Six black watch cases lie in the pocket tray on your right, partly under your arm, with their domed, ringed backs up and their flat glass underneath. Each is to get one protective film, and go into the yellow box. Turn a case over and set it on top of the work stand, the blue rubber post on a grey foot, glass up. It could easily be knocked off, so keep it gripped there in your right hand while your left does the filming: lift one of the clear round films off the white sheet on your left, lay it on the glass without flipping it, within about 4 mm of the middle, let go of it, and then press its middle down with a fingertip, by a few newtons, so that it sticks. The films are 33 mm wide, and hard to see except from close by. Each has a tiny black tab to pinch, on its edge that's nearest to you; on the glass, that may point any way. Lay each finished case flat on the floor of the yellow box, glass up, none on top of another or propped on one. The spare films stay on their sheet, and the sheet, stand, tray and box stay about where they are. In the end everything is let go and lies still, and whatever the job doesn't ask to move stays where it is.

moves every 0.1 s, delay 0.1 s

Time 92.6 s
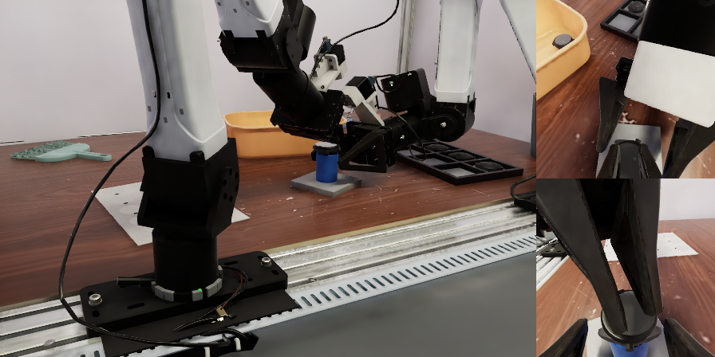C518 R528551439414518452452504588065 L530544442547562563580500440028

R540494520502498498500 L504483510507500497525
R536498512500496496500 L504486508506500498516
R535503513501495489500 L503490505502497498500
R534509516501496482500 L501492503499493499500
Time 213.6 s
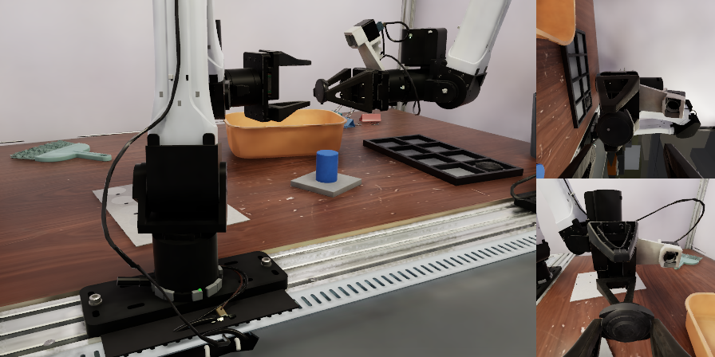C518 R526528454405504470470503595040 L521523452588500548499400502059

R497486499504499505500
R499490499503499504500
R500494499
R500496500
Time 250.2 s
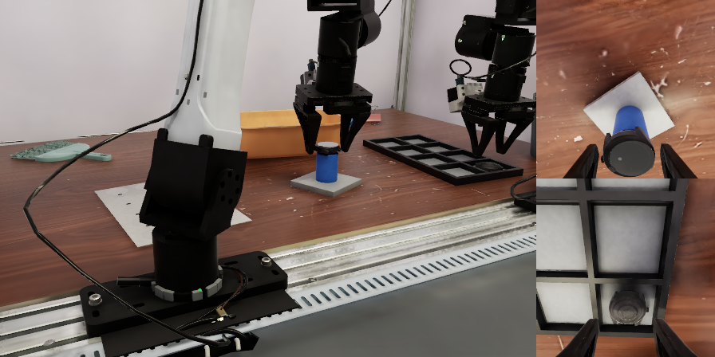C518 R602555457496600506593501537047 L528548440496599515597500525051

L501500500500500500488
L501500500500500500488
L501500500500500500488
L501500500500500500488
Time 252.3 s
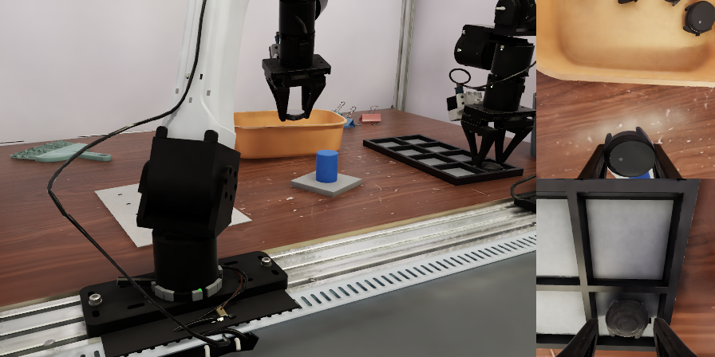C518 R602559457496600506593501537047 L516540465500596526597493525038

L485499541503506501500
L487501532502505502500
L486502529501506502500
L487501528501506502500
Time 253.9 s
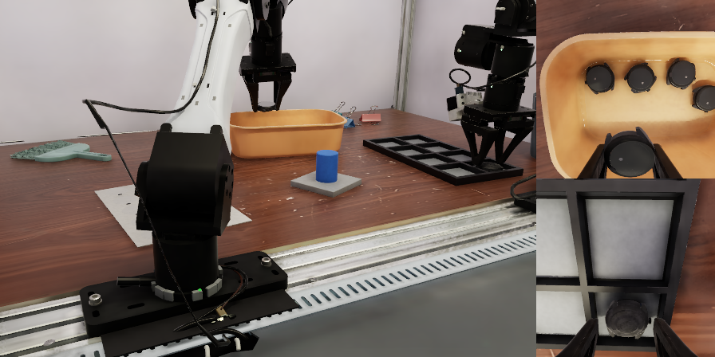C518 R602559457496600506593501537047 L504541492500595530598495518038

L498501506
L500501503
L500501503
L500501503
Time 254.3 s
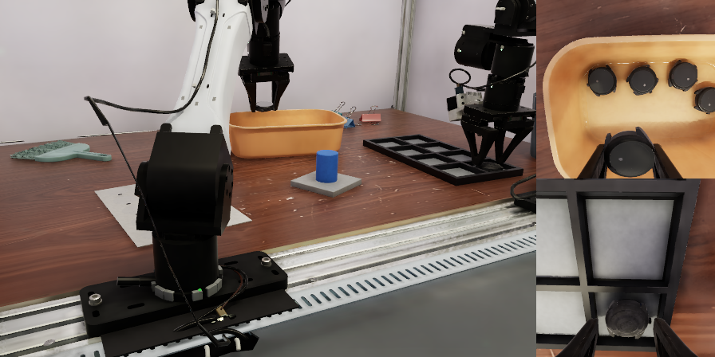C518 R602559457496600506593501537047 L503541492500595530598495517038

L500501503
L500501503
L500501503
L500501503
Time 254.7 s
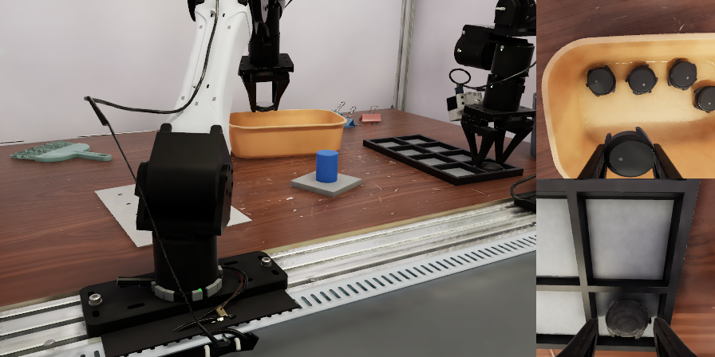C518 R602559457496600506593501537047 L503541492500595530599495516038

L500500503
L500500502
hold
hold
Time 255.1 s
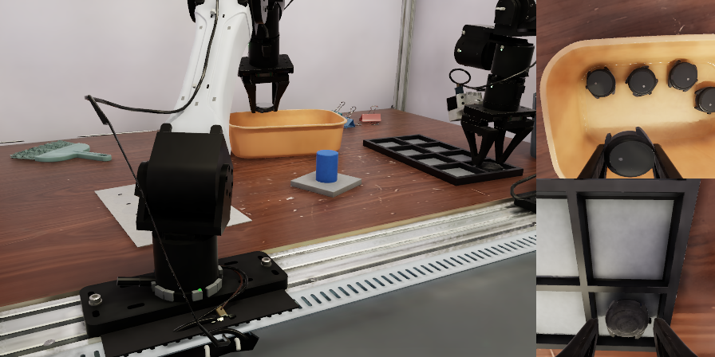C518 R602559457496600506593501537047 L503542493501595530599495515038

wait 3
R501502499 L499510499497500501500
R501503498499500499500 L499521499495499501500
R501504498498500498500 L498533497492499502500
R501504498497500498500 L497540494490499502500
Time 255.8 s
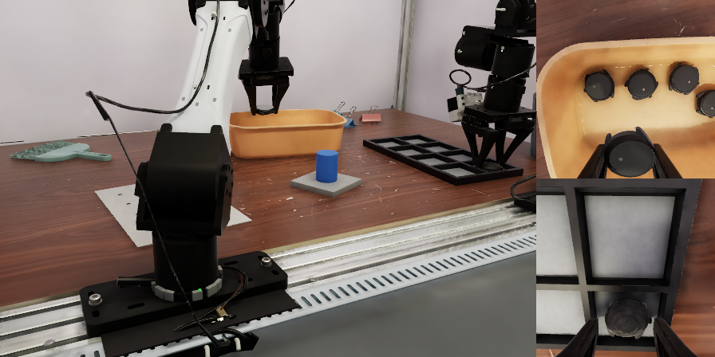C518 R602560457497600506593501537047 L503545494500596529599495515038

R502505498496501498500 L497539493490499502500
R502505498496501498500 L497536493491499502500
R502505498497501498500 L498526493493499502500
R502504499497501498500 L498519494494499501500
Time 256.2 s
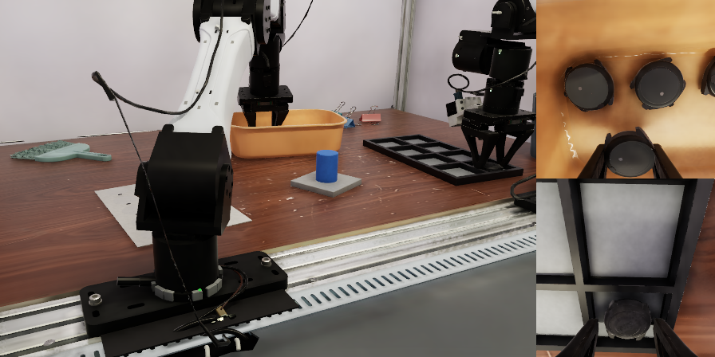C518 R602561456498600502593501538047 L503558492499598519599498516038

R502504499497501498500 L498513495496499501500
R502505498497501498500 L498512495496499501500
R502505499497501498500 L499509495497499501500
R502505499497501498500 L499508495497499501500
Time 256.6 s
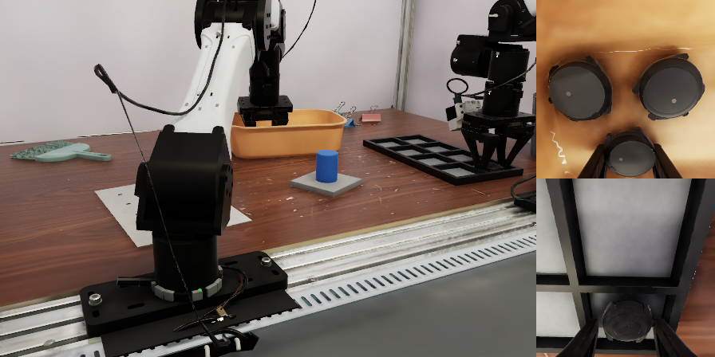C518 R603562455500600500593500538047 L503561492498599517599499516038

R501504500498501498500 L498508495497499501500
R502504499 L498508494497500501500
R501503500498501499494 L499508494497500501514
R502504499498501499494 L498508494497499501514
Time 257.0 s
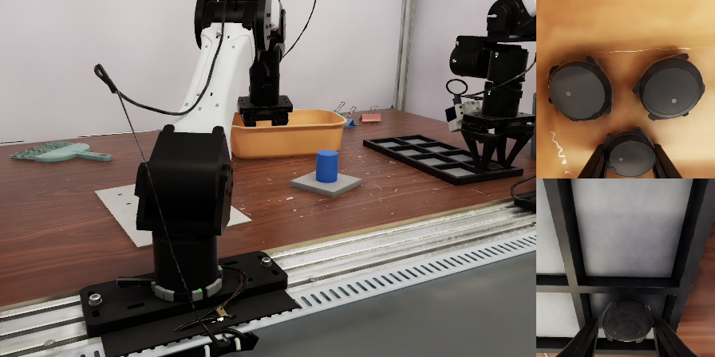C518 R603562455501600499593500538046 L503561492498599517599499516039

R502504499498501499488 L498508494497499501510
R502504499498501499488 L499507495497500501500
R502504499498501499488 L499505495
R501504499498501499488 L499505496
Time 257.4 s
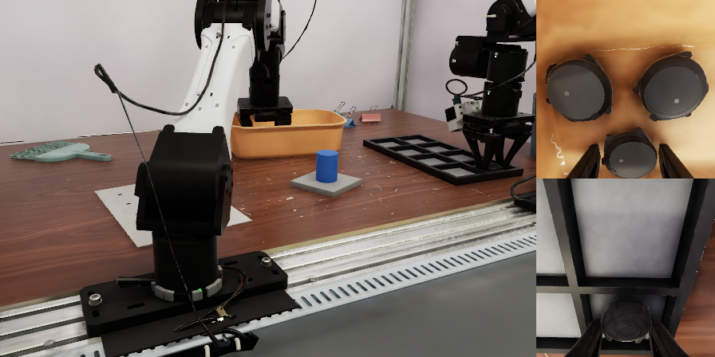C518 R603562455501600499593500538039 L503562491498599516599499516051

R501504499498501499494 L499505497
R501504499498501499494 L499505497
R501501501501501500494 L499496499500500500500
R500498503503501501504 L499486500502500500500
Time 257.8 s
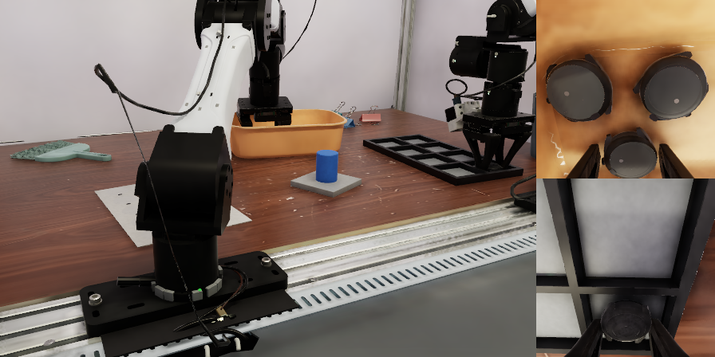C518 R603562455501600499593500538039 L503562491498599516599499516051

R499496504504501502500 L500472502505500500500
R498493506506501503500 L500459503508500499500
R497493506506501503500 L500444504511500498500
R498494506505501503500 L501430505515500497500
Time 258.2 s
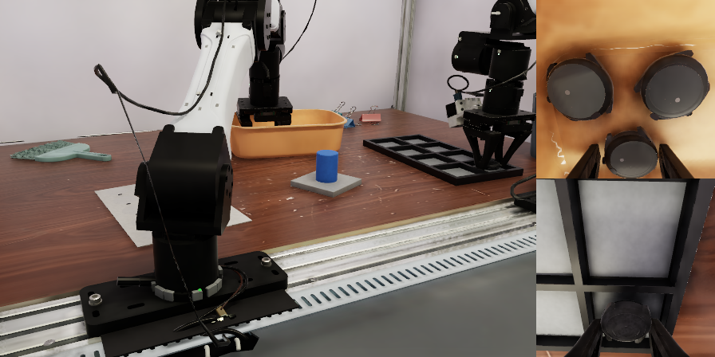C518 R602561456498600503593501538039 L502562491498599516599499516051

R498495505504501502500 L502417508518500496500
R499497503503501501500 L502426509517499496500
R500498502 L502441509514500497500
R499496503503501502500 L503452499512499489500
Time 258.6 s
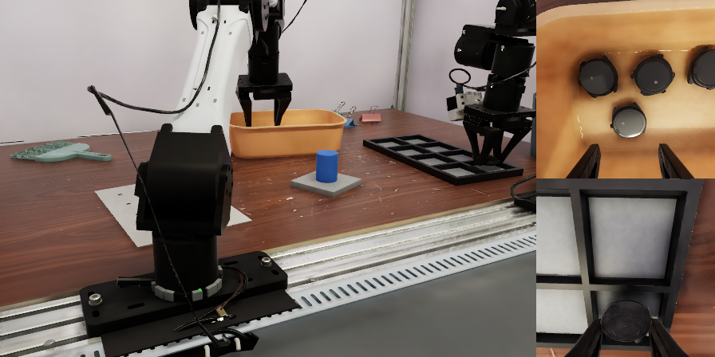C518 R602559457496600507593501538039 L502549491499597524599497516051

R499494504504501503500 L505454489512499482500
R497488507508501505500 L507450482513499475500
R496484508511501506500 L511442488518498471500
R492478509515499509500 L515443493520499468500
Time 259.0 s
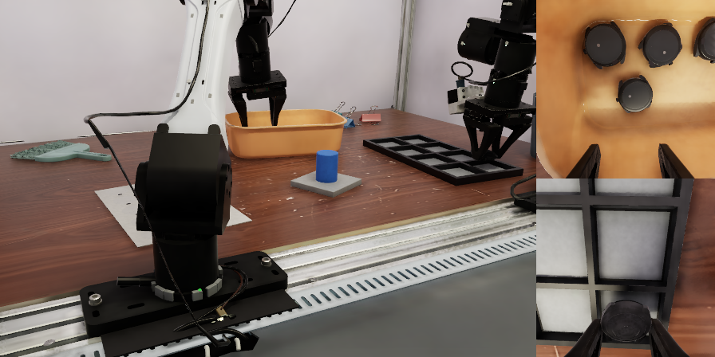C518 R601556458492599513592502538039 L501548482510597522597486519051

R489474510517498512500 L519449491519500467500
R480478506514493515500 L519454489517500467500
R471483503511488516500 L519454488516500467500
R462487501509483517500 L519450489517501467509
